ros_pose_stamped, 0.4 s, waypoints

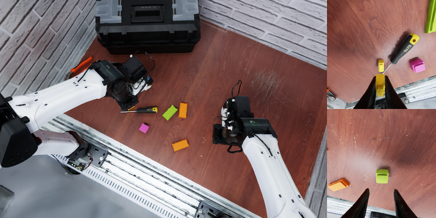R 282 -171 65, -1 0 -100, 35 -94 0, 49. L 249 215 75, 1 0 -100, -50 -87 0, 15. Camera 143 3 754, 20 10 -97, 44 -90 -1
right_pose: {position: {x: 0.2823, y: -0.1712, z: 0.0650}, orientation: {x: -0.984, y: -0.178, z: 0.003, w: 0.000}}
right_gripper: {position: 0.0492}
left_pose: {position: {x: 0.2485, y: 0.2146, z: 0.0751}, orientation: {x: -0.966, y: 0.258, z: -0.004, w: 0.001}}
left_gripper: {position: 0.0148}

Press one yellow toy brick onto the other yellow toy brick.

right_pose: {position: {x: 0.2824, y: -0.1711, z: 0.0650}, orientation: {x: -0.984, y: -0.178, z: 0.003, w: 0.000}}
right_gripper: {position: 0.0503}
left_pose: {position: {x: 0.2443, y: 0.2162, z: 0.0727}, orientation: {x: -0.965, y: 0.261, z: 0.008, w: 0.005}}
left_gripper: {position: 0.0000}
